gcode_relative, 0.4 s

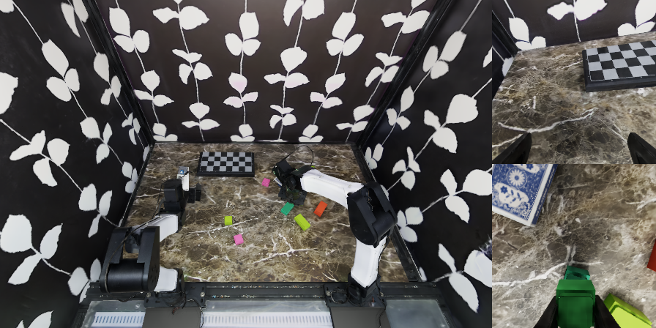R 350 -128 65, 26 -14 -95, -42 -91 2, 31. L 384 316 120, 89 4 -46, -2 -99 -13, 93. Camera -136 81 884, 64 -1 -77, 0 -100 2

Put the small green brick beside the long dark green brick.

T1 G91 G1 X-8.2 Y9.7 Z-3.3 A-0.1 B-0.5 C-4.0 S16.5
